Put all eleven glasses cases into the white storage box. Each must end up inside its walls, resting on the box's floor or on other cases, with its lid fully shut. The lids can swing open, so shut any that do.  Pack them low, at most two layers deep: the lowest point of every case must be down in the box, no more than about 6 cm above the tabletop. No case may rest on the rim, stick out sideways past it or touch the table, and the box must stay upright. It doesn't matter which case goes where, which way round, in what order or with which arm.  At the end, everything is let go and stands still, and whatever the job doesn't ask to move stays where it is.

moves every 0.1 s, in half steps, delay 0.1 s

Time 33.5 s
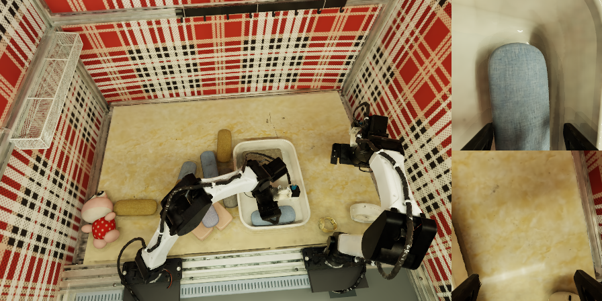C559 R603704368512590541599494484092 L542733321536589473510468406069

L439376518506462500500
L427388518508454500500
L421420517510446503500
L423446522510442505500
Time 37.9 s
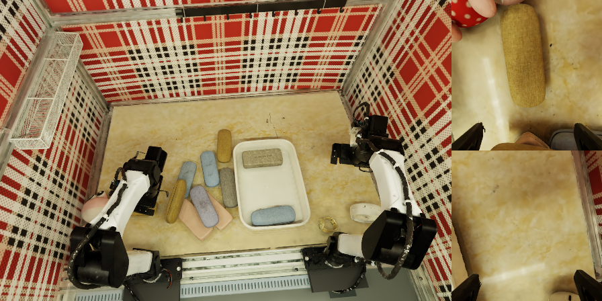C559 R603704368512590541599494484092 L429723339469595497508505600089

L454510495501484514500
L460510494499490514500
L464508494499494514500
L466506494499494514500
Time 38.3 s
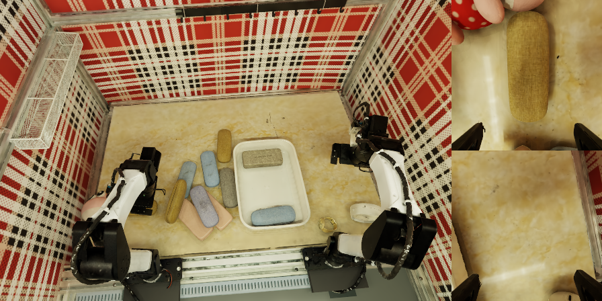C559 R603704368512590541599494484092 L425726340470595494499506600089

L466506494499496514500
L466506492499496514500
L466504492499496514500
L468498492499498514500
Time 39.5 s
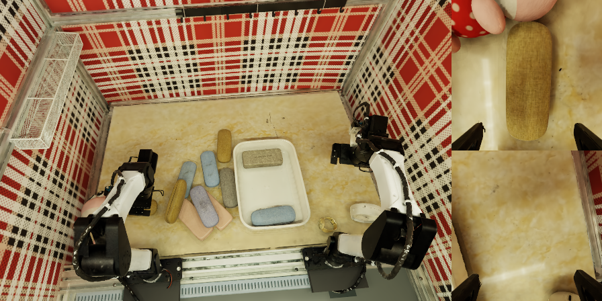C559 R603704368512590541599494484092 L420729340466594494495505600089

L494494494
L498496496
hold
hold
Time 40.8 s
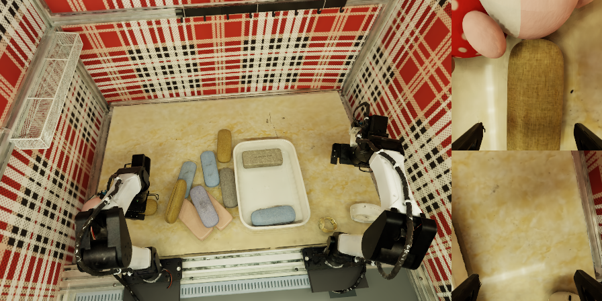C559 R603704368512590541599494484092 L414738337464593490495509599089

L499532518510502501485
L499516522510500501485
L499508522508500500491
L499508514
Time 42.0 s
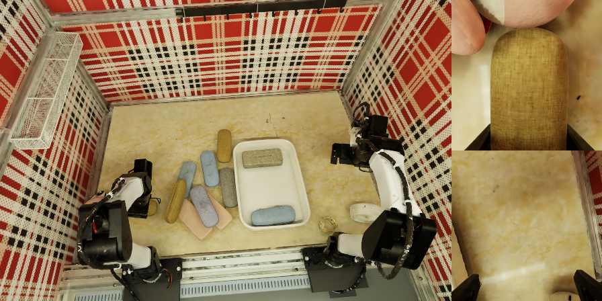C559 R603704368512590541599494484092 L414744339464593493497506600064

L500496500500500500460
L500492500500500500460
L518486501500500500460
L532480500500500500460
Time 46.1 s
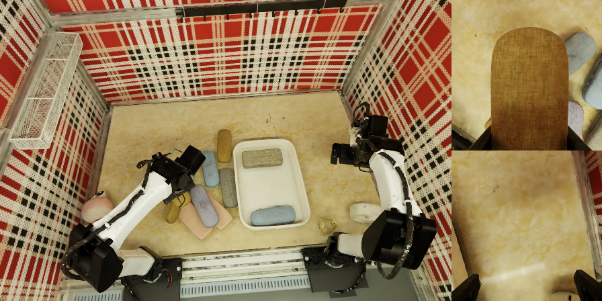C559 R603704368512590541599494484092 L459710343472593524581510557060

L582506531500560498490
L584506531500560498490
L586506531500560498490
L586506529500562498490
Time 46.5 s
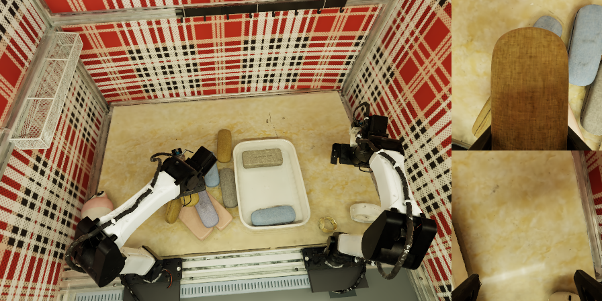C559 R603704368512590541599494484092 L470710344478593530594512532060

L588506529502562498490
L588506529502562496490
L590506529502562496490
L590506529502562496490
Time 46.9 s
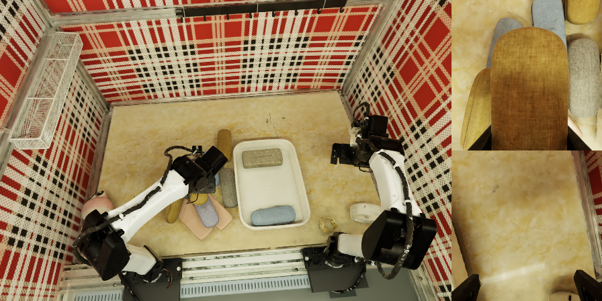C559 R603704368512590541599494484092 L480711345486593534599513504060

L592504529502564496490
L595504528502564496490
L595504528502564494490
L597504528502564494490
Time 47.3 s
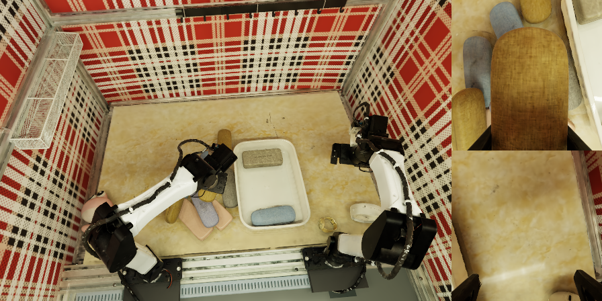C559 R603704368512590541599494484092 L491711346495594535596514476060

L597504528502564494490
L599504526504566494490
L599504524504566492490
L599504524504566492490
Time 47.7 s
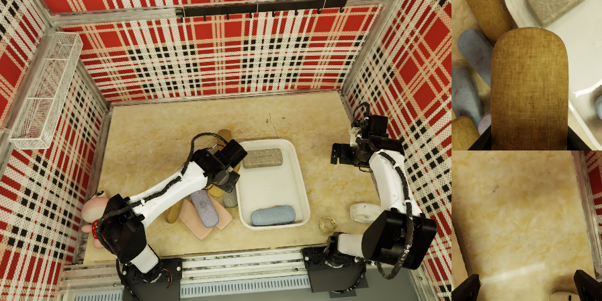C559 R603704368512590541599494484092 L501711347505594534585514449060

L599504524502566492490
L601504524504566492490
L599504522502566492490
L599504520502566492490
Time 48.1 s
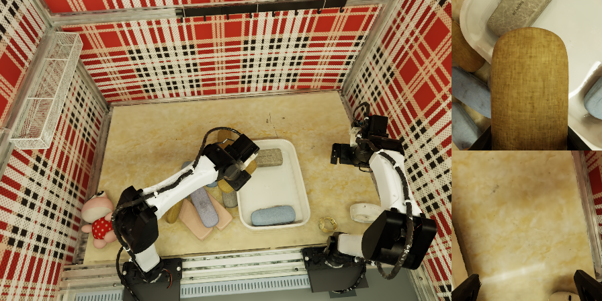C559 R603704368512590541599494484092 L511711349514594531567514427060

L597504518502566492490
L593508513500568492490
L592512509500568494490
L588514507500566494490
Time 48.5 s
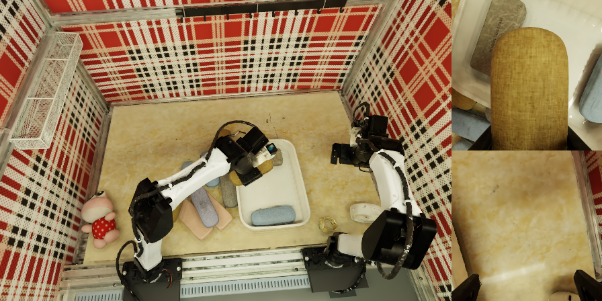C559 R603704368512590541599494484092 L522710352523594527544514411060

L582514505500560494490
L568514500498552494490
L550522503502538494490
L536530504504528496490
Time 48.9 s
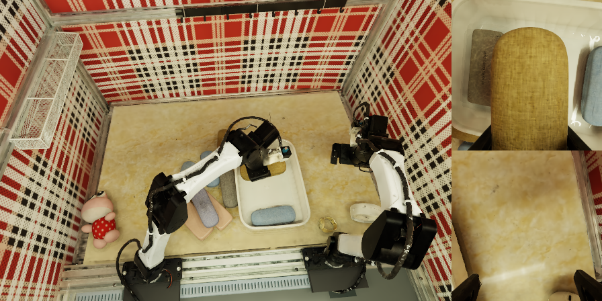C559 R603704368512590541599494484092 L531711354529593521521515403060

L530536506506520496490
L529540510506516494490
L529544514508514494490
L527542518508512494490
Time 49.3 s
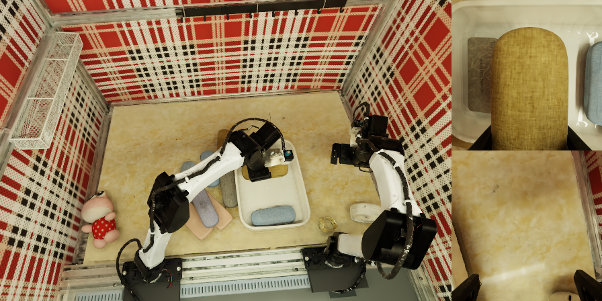C559 R603704368512590541599494484092 L531713354530593521513517402060

L529538520510510493490
L531534518510510493490
L527530516508508492490
L527522514506508492490
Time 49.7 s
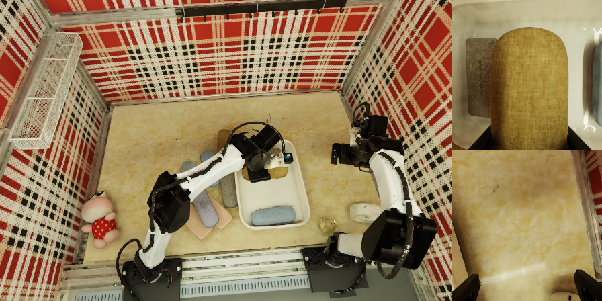C559 R603704368512590541599494484092 L532716355529593523511521403060

L525518511504506492490
L523518509502506492490
L523518509502506494490
L524518507502506494490
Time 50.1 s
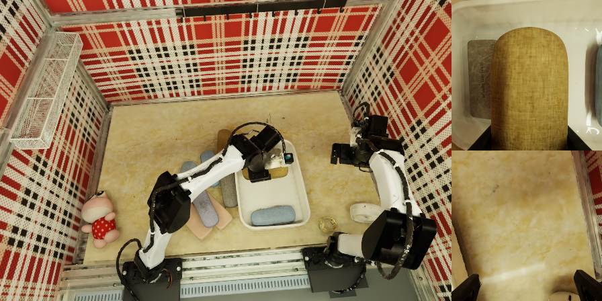C559 R603704368512590541599494484092 L532716355530592524510522403060

L522518507500504494490
L518514505500504494490
L512508501
L506502498
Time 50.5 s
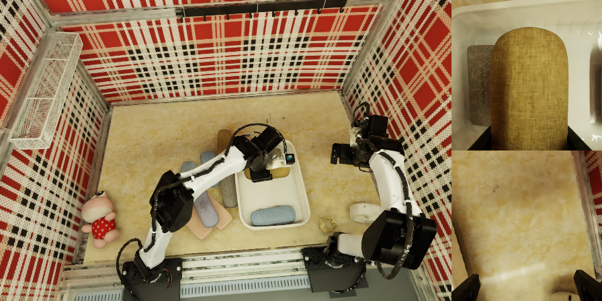C559 R603704368512590541599494484092 L534719356532592525509523403060

L504498498
hold
hold
hold
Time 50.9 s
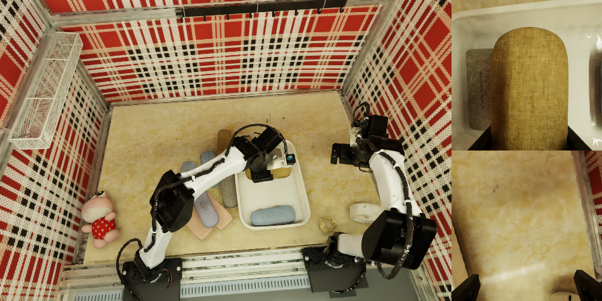C559 R603704368512590541599494484092 L535719356533591524508523403060

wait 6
L507522516514500503490
L516544535528500504490
L516542535528500504490
L518548543538498502490
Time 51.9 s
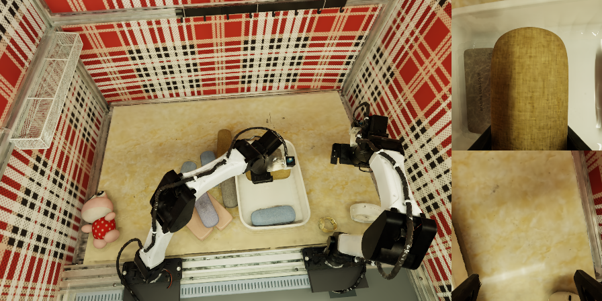C559 R603704368512590541599494484092 L535723357532591527507527404060

L517554553544498499490
L511568553542498500490
L509566555538498498490
L509542553530498494490
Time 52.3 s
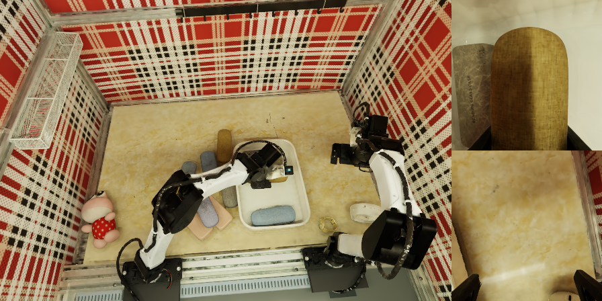C559 R603704368512590541599494484092 L535735360530587539505539408060

L503530544522496493490
L504512532516496495490
L509502523514496497490
L505502520510496499514
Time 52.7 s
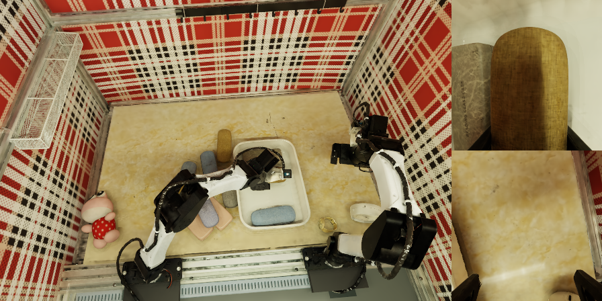C559 R603704368512590541599494484092 L536741363532583545505546411060

L501504516508496500508
L497508516506496500507
L495510514506496502500
L493510512504496502500
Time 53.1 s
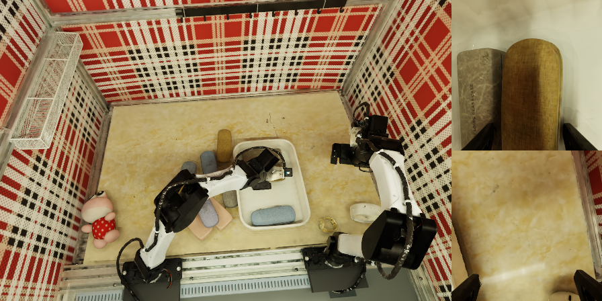C559 R603704368512590541599494484092 L537740364534581547506548412068

L491512510504496504500
L492512508
L494488494
L497460480
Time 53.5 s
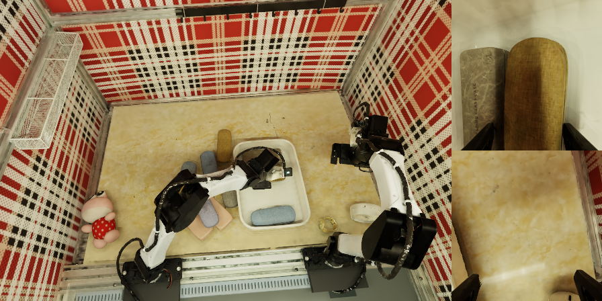C559 R603704368512590541599494484092 L537740365533581549507550413068

L495432480498496502500
L493406480496492500500
L486378495496480494500
L479362511495468490500
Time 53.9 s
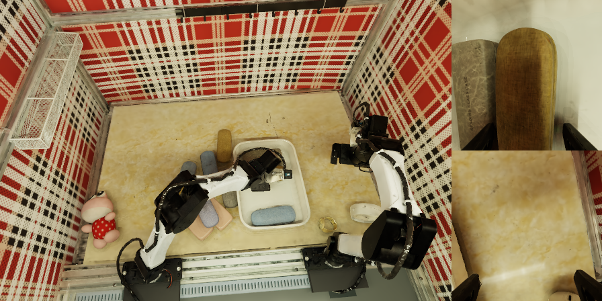C559 R603704368512590541599494484092 L535738363528584547506548412068

L465380518491458489500
L451406519486450491500
L437434520482446493506
L430446526482442495506
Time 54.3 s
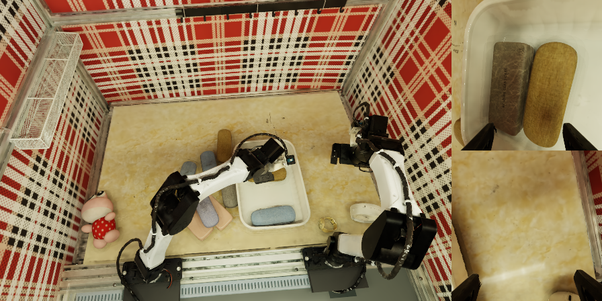C559 R603704368512590541599494484092 L534725366524584549522544413069

L434452530484442491506
L438462528484442491500
L438478526482444491500
L438488526482444491500
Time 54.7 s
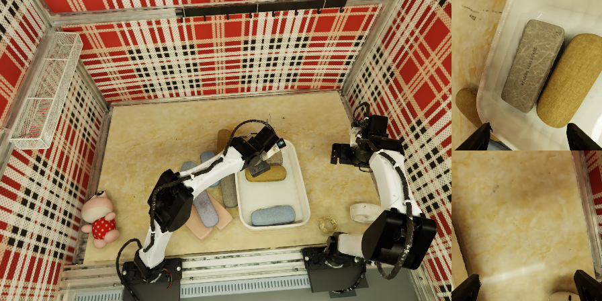C559 R603704368512590541599494484092 L527719371514586548546537420076

L440494529482442491505
L440496529482442491505
L444494529485442489505
L442492529485444487500
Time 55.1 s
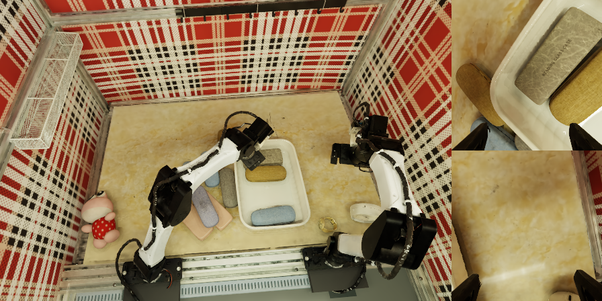C559 R603704368512590541599494484092 L520718377506589545567530432081

L442492527487444487500
L444490527487444485500
L448492525487444483505
L450492525489444483505
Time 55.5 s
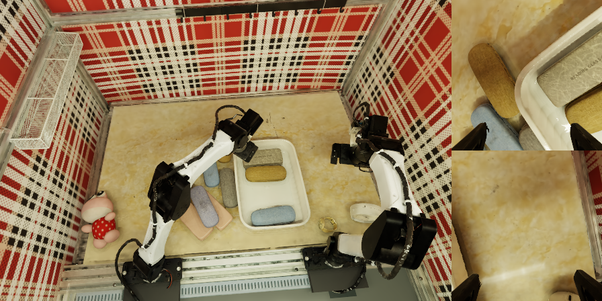C559 R603704368512590541599494484092 L513718383500591542584522451083

L450494525489444483505
L451494523489444481500
L451494523491446481500
L453492521491448481500
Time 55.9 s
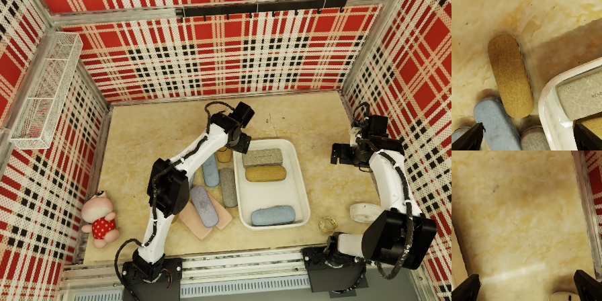C559 R603704368512590541599494484092 L507718389496592539596515474089

L465492516493460486500
L479500511495472490500
L488508503494482494500
L492512502494486494500
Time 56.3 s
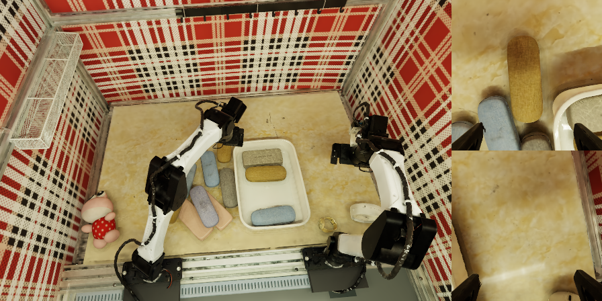C559 R603704368512590541599494484092 L502718393495593537599509492089

L492512506496488496500
L490514507496490496500
L489516509496490496500
L490516507496490496500
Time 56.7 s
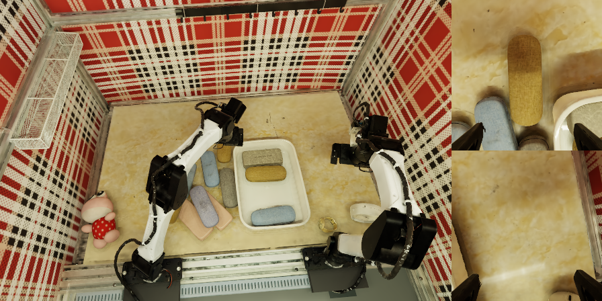C559 R603704368512590541599494484092 L502720395495593536600507496089

L490514505496492496500
L492510502496494498500
L492506498496494498500
L494504496496496498500
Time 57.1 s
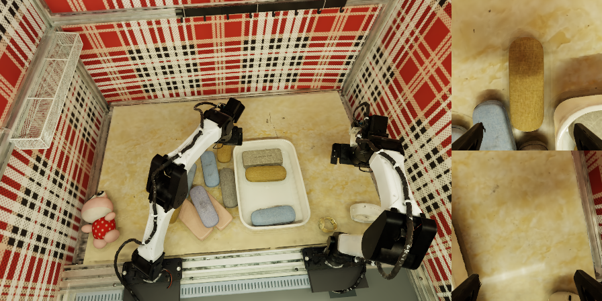C559 R603704368512590541599494484092 L501721396495593536600506497089

L492504496496496498500
L492504496
L492502496
L494498498
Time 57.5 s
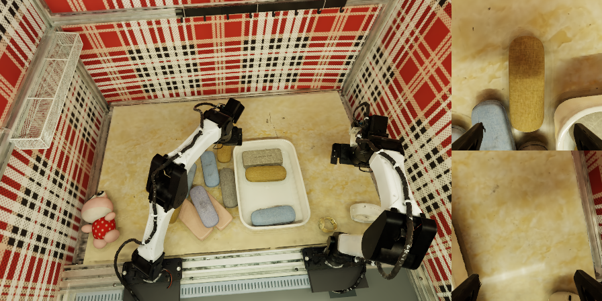C559 R603704368512590541599494484092 L501722396495593535600505498089

L498498496
L498498496
L498498496
L498498496
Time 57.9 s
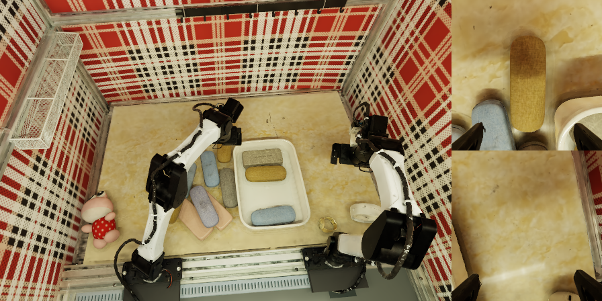C559 R603704368512590541599494484092 L501722396496594535600505499089

hold
hold
hold
hold
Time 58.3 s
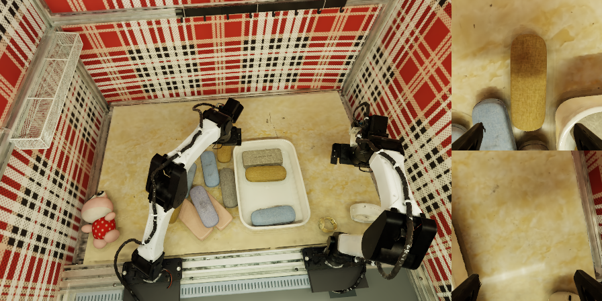C559 R603704368512590541599494484092 L500722395495594534600505499089

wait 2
L498510526501500486500
L499524554500500472500
L499524554502500472500
L496536562502500466492
L505542560502504460492
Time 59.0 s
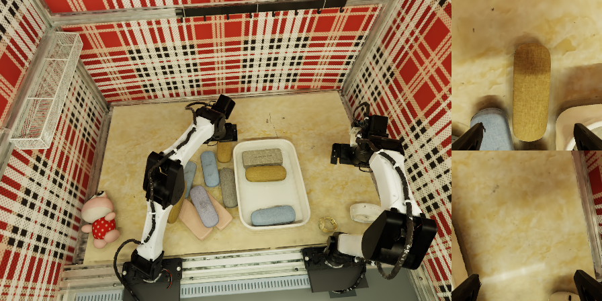C559 R603704368512590541599494484092 L498724401503594533600495503088

L513556557502508458492
L515568553504508458500
L526560536506508470500
L539544520507508480500
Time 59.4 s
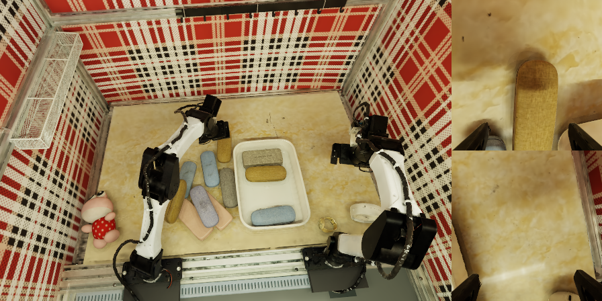C559 R603704368512590541599494484092 L495731407519593532597478506079

L545532517509508486500
L545532513509506490500
L536538508506506494500
L526542506504506496500
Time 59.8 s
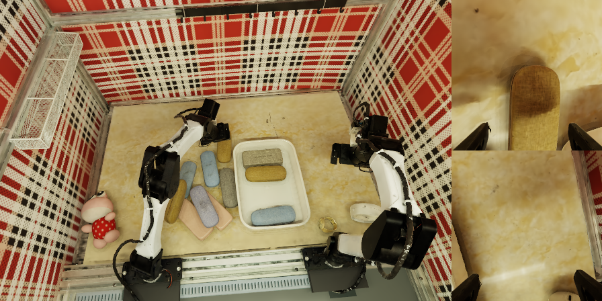C559 R603704368512590541599494484092 L498735408524591534596473504079

L520536507502504496492
L520526509504504496492
L520520509504504496489
L520518507504504496493
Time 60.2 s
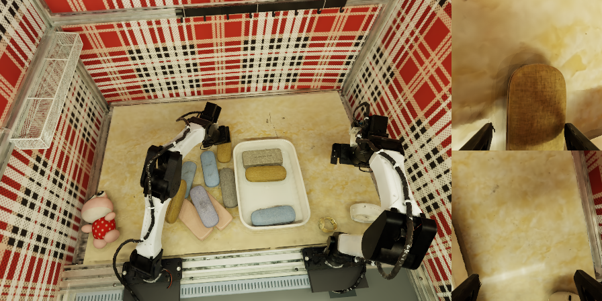C559 R603704368512590541599494484092 L499739408525591533596473503069

L518514505502504496460
L518510505502504498460
L502486502500502500460
L488474495496502504468
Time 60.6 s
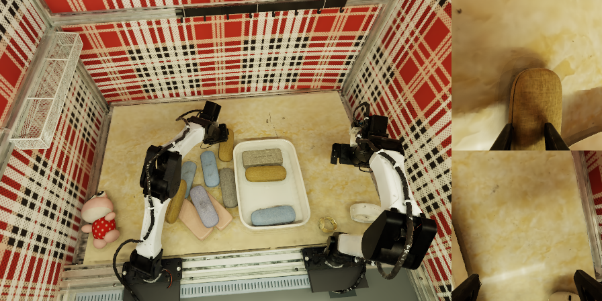C559 R603704368512590541599494484092 L500736410528589536595469502030

L480452493495502518474
L479428491496502534476
L480408495497504544500
L480408499501504550500
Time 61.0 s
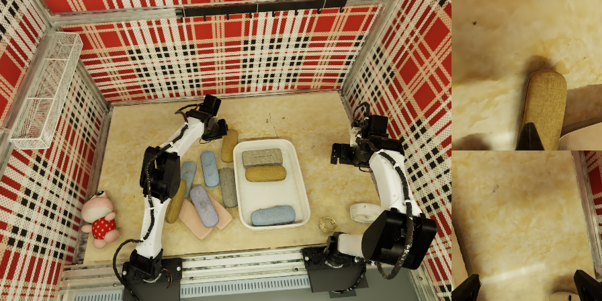C559 R603704368512590541599494484092 L498727411522591536597475503000

L487460485494504542500
L484512471486504531500
L480540469483504523500
L487536481489504515500
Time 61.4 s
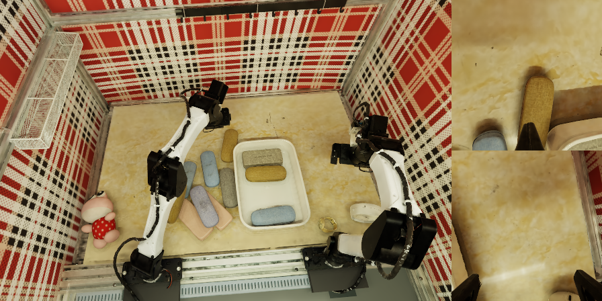C559 R603704368512590541599494484092 L498716411509592538599489502000

L494524494495504510500
L498520500498504508500
L500516502500502506500
L500512502
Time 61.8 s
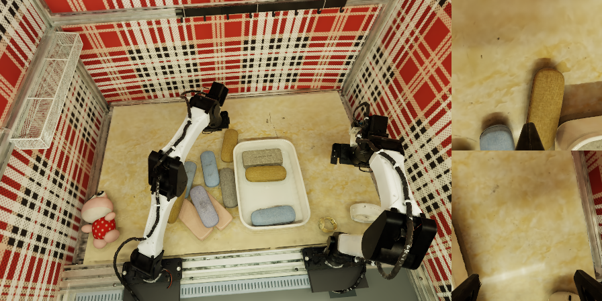C559 R603704368512590541599494484092 L496719410505594534600494501000

L504500502
L506494502
L506494502
L506494502
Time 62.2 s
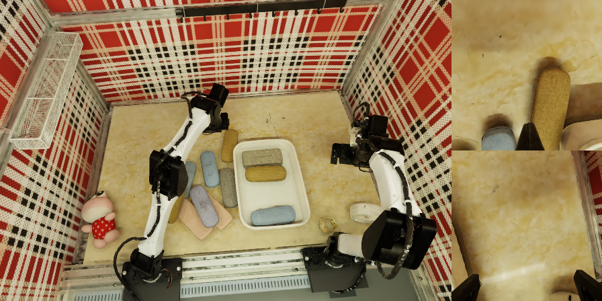C559 R603704368512590541599494484092 L495721410504594533600496501000

L506494502
L504494502
L502494502
L500494500
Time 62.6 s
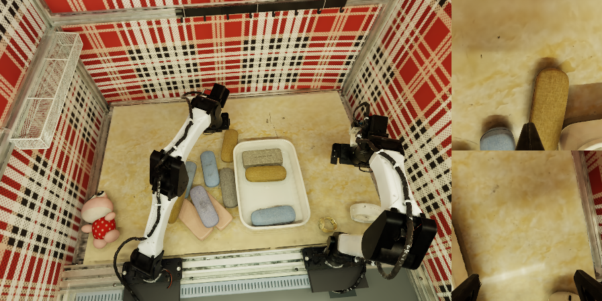C559 R603704368512590541599494484092 L496721410504594534600496501000

L500494500
L500494500
L500492500
L500492500
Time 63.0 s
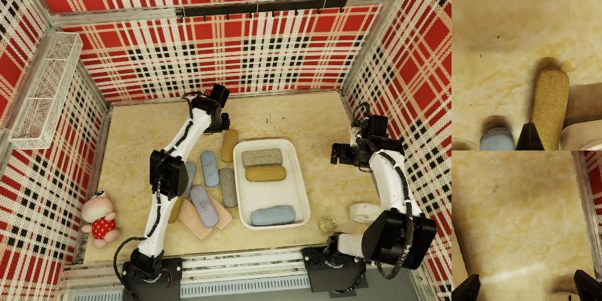C559 R603704368512590541599494484092 L496721410504594534600496501000

L505492476501508486540
L511492453500516472540
L516484439498520464540
L528458460509520456540
L527452484513518457540
